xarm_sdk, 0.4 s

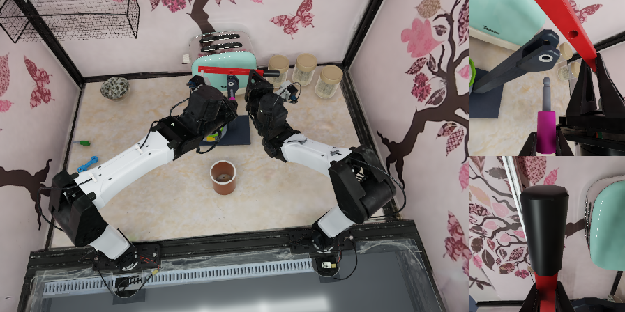R 443 -124 298, 99 11 6, 5 12 -99, 16. L 354 -53 277, 71 -50 -49, -1 -71 71, 15. Camera -133 -28 915, 45 -3 -89, -8 -100 -1
right.set_servo_cartesian([442.9, -124.2, 298.1, -86.6, 6.4, -83.2])
right.set_gripper_position(142)
left.set_servo_cartesian([353.7, -53.4, 276.5, 124.8, -30.3, 35.2])
left.set_gripper_position(133)

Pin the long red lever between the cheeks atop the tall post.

right.set_servo_cartesian([439.9, -123.4, 290.2, -86.6, 6.5, -82.4])
right.set_gripper_position(0)
left.set_servo_cartesian([353.6, -53.4, 276.7, 124.7, -30.3, 35.3])
left.set_gripper_position(0)
